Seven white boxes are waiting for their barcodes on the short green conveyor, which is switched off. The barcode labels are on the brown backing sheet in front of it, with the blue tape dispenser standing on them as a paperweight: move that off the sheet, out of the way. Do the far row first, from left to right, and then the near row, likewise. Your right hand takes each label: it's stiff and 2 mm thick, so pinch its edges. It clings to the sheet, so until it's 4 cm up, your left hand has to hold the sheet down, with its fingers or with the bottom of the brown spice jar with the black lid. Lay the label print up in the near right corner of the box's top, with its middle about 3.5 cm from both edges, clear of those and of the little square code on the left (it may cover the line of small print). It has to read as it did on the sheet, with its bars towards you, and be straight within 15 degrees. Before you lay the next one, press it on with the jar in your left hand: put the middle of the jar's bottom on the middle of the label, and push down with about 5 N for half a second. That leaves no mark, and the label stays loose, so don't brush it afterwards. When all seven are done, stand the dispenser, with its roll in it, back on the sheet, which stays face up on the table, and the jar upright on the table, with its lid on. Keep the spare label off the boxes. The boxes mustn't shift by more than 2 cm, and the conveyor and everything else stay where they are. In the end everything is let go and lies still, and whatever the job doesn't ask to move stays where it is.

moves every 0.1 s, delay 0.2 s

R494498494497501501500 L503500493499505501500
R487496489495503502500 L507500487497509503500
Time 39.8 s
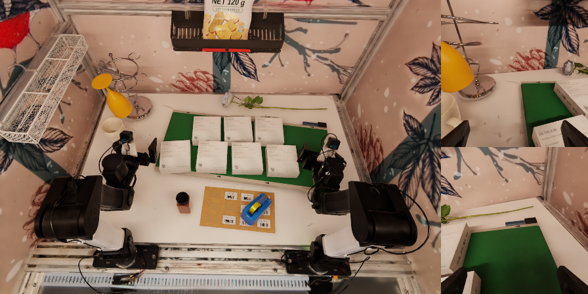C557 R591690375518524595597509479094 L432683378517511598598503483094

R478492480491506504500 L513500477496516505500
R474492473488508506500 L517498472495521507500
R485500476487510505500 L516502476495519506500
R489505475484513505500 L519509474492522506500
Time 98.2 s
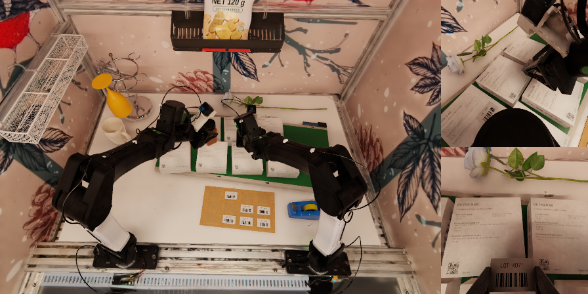C557 R528697394504569572600496498044 L495677384571552547554502416043

R486505515502496503490 L498501516497495500490
R487506512502496503490 L498501515498496499490
R488508511502496504490 L498500515498496499490
R488509510501497503490 L497500514498496499490
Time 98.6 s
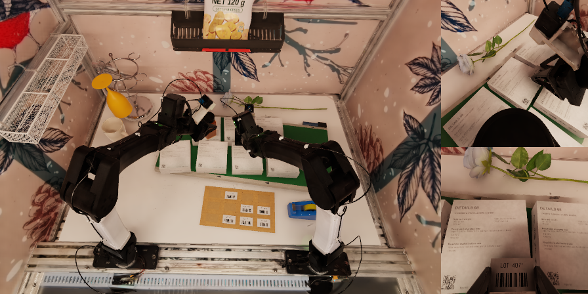C557 R527699397504569572600496499044 L494677389569553549557502418043

R489510509501497503490 L498499513498496500490
R489511507501497503490 L499499513498497500490
R489511507501497503490 L499500513498497500490
R490509506501497503490 L498501511498497499490
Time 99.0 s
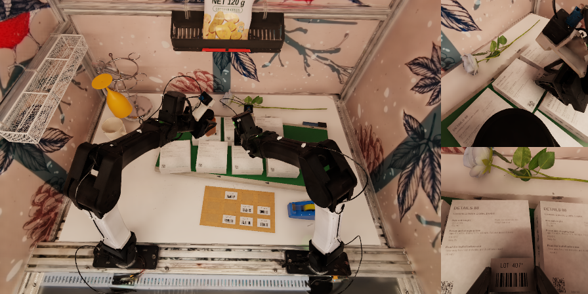C557 R527701398503569572600497499044 L494677393568553551559501419043

R491509505500497502490 L498502507498497499490
R492509504500497502490 L498501504
R492509504500497502490 L499500504
R492508504500497502490 L500500503
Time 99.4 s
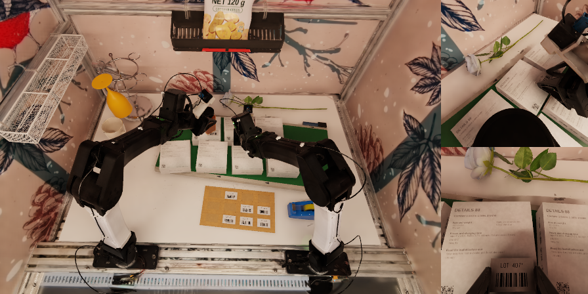C557 R526701399503568573600497499044 L493677395567553551560501420043

R492509503500497502490 L500500503
R493508502499497501490 L500500503
R495504501 L500500503
R497500501 L500499502
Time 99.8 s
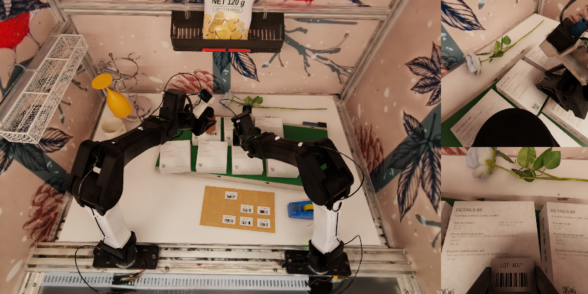C557 R525703399501568573600498501044 L493678395567554552561500421043

R498498501
R499498501
hold
hold
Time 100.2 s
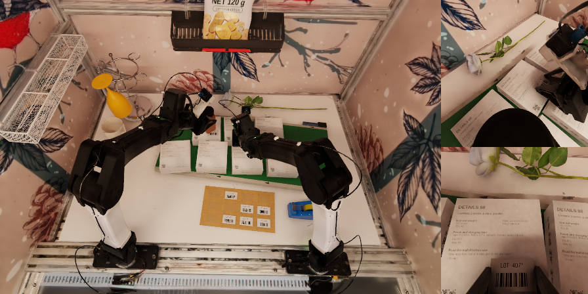C557 R524704399499569573600499502044 L493678395567553552562499421043

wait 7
R500499501500501500514
R500499500500501500510
R500499500500501500507
R501502499
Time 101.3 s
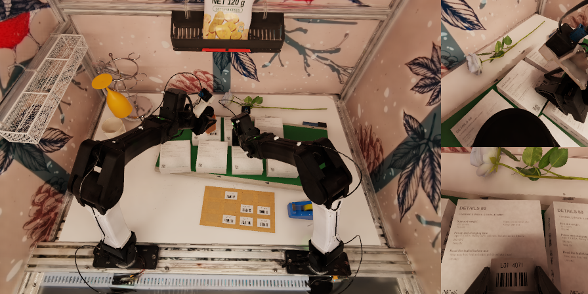C557 R524703400499568573600499502055 L493678395567553552562499421043

R501502499
R501502499
R499492502502501501500
R498483506505501503500
R496474510507501504500
R495466512510501505500
R496460499509501505500
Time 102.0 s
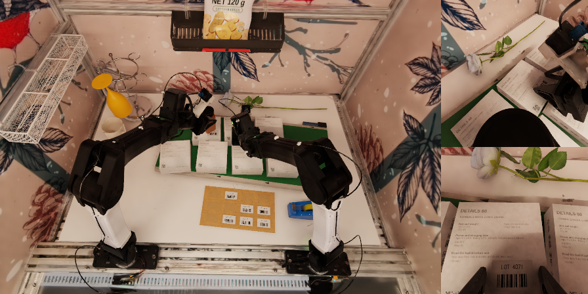C557 R524702400499568574600499502054 L493678395567553552562499421043

R497457485507501504500
R500459470505502503500 L508500501
R500467457503502502500 L517501502
R501481450 L524502502
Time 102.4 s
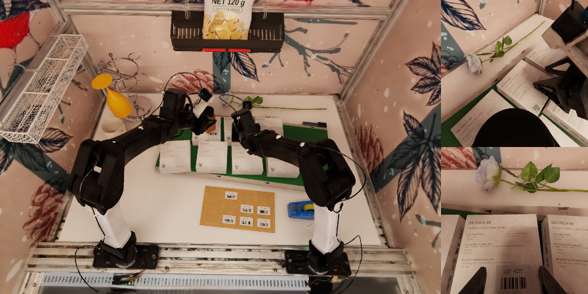C557 R523693399499563578600502500054 L493677396567553552562500421043

R504493463 L521505500
R506497464498503499500 L528507500
R507496462499503500500 L533506503
R506496452499503500500 L542506505
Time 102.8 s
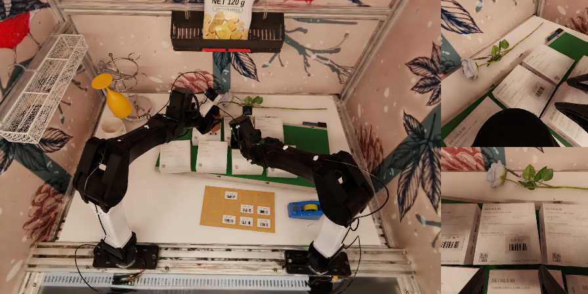C557 R522689388499563578600502500054 L500678396567554551561500421043

R505494461 L534505503
R505493464500503501500 L532505503
R508496462500504500500 L533504506
R509500453499504499500 L539503508
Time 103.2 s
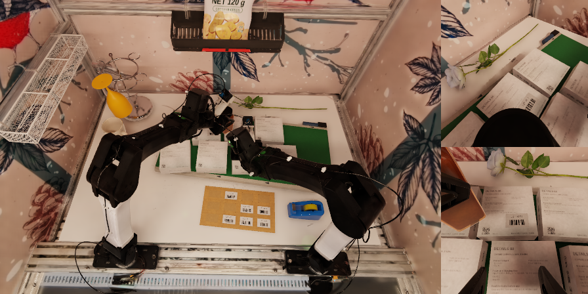C557 R522688376499564577600502500054 L512679396567554550560500420043

R507499462 L531504504
R509498463500503500500 L525510500
R511500461500504500500 L518514500
R512502453499504499500 L519516503
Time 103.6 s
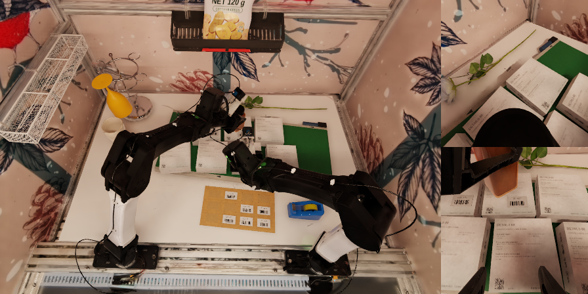C557 R522688364500565576600501499054 L522679398568553551560500420043

R509500463499503499500 L514514503
R511501465500505499500 L512514500
R514503462499505499500 L509514500
R514505453499505498500 L508515501
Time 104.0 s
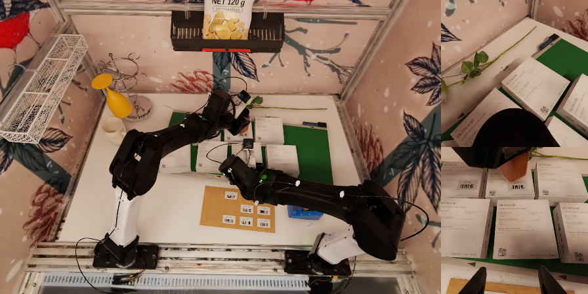C557 R521688353500566575600502498054 L526684399566555551561500421043

R513502463500504498500 L506514501
R516509467500505498500 L505516499
R518517467500506498500 L504517498
R518522462499506497500 L504519497
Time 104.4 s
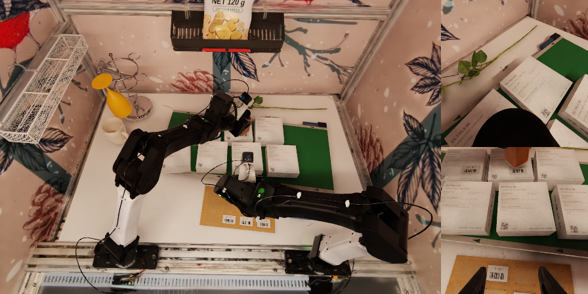C557 R520689341501567574600502498054 L527686400566554552562500421043

R514530468499505498500 L503521496
R515536479500506498500 L502521495
R516540487500506496500 L502519494
R512533492501504498500 L502516495
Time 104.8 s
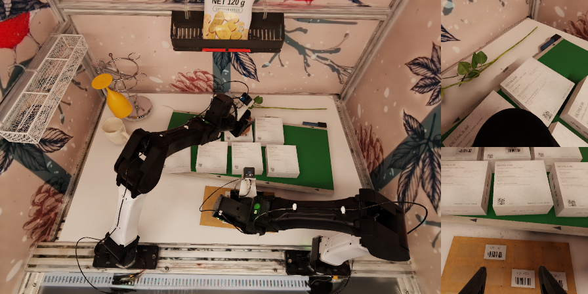C557 R522697331504569573600500495054 L527687400567553553562500421043

R505524494502503501500 L502515495
R505519497502502501500 L502516495
R505516498 L502517495
R506514498 L502518494
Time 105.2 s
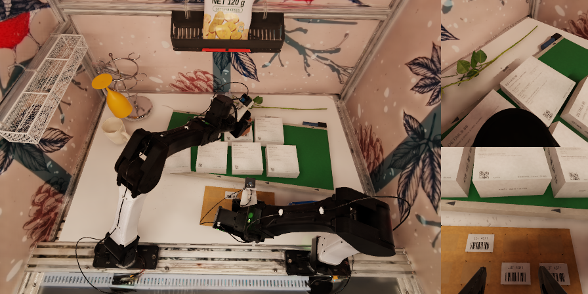C557 R524707328507570571600499491054 L527687400567552553562501421043

R506512498 L502518494
R506512497 L502517494
R507510498 L502516494
R508507498 L502518495
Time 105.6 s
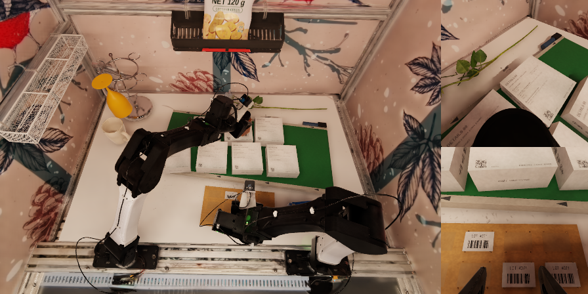C557 R523711328507570572600500491054 L527688400567553553562501421043

R509504498 L501518495
R509502498502501497500 L501514497
R509502498501501497500 L500508499
R510502498501500496500 L500506499
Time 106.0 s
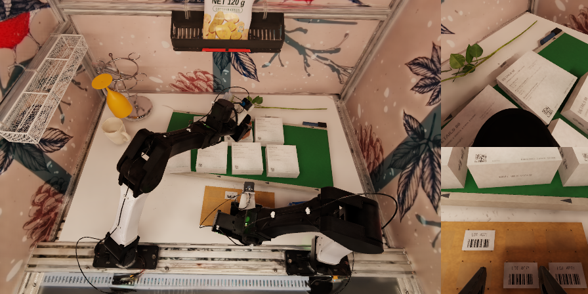C557 R523712328506569572600501491054 L528692399566554552562500421043

R510502499501500496500 L500507499
R507501499501500497500 L499507499
R503499500 L499507499
L499507499
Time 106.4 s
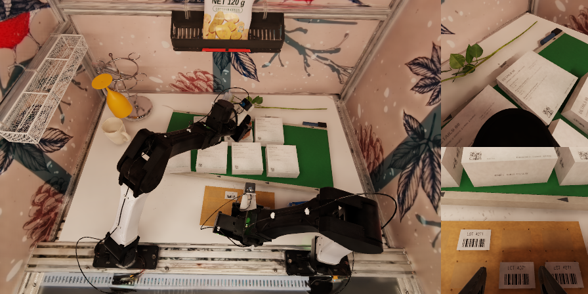C557 R525712328508569572600499490054 L528692399567553552562500421043

L499507499
L499507499
L500506499
L500506499
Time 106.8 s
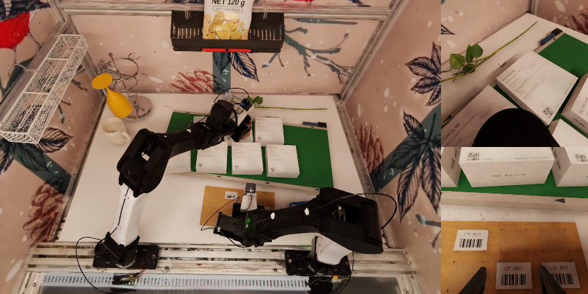C557 R525712328509568573600498490054 L528692399567553553562500421043

L500506499
L500506499
L499505499
L500505499
L500505499
L499505499
R501506497 L499505499
R502512493 L499505499
R502516494 L499505499
R502519496 L499505499
R500516499 L502490502502501498490
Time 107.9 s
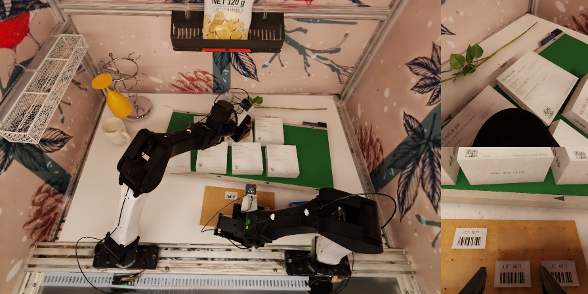C557 R526714326509568572600497491054 L528692399567552553562500421043

R499512500 L504475504506501496490
R498509500 L506464506508501494490
R499507500 L506463506508501494490
R500506499 L506455507510501493490
